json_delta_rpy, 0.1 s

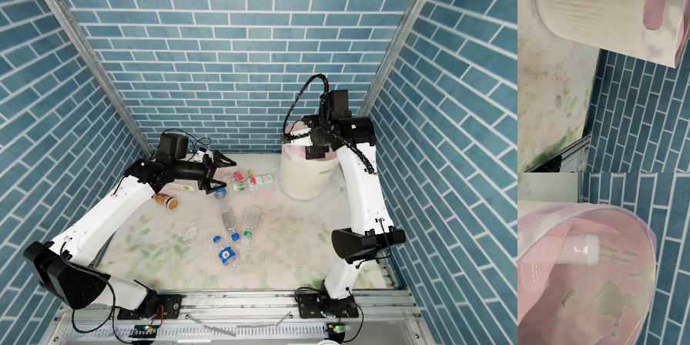R 447 -237 377, 72 12 -68, 68 8 73, 94. L 338 36 313, 26 -85 -46, 22 -42 88, 94. Camera -55 -60 797, 64 -1 -77, -1 -100 1

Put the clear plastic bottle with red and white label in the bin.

{"right": {"position": {"x": -3.8, "y": 10.7, "z": -6.6}, "rotation": {"roll": -0.5, "pitch": 1.8, "yaw": 1.1}, "grip": 1.00}, "left": {"position": {"x": 4.8, "y": 6.7, "z": -5.6}, "rotation": {"roll": 1.3, "pitch": 1.2, "yaw": 1.7}, "grip": 1.00}}
